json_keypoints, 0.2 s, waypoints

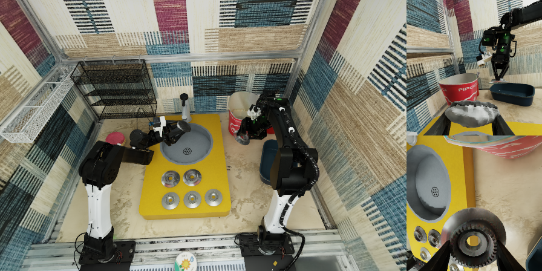R 399 -265 193, 25 39 -89, -7 -91 -42, 52. L 425 9 237, 20 -94 27, -96 -25 -16, 45. Camera -147 -75 853, 64 -1 -77, -4 -100 -2
{"right": {"points": [368.8, -311.1, 299.6, 401.8, -231.9, 208.3, 396.8, -297.3, 178.2]}, "left": {"points": [401.3, 122.5, 205.1, 394.0, 1.2, 231.6, 456.5, 17.4, 242.2]}}

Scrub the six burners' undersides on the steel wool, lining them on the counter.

{"right": {"points": [375.4, -254.1, 323.5, 402.8, -160.7, 249.2, 405.1, -198.1, 218.8]}, "left": {"points": [401.5, 122.6, 205.2, 396.6, 1.9, 232.1, 454.4, 16.9, 242.0]}}
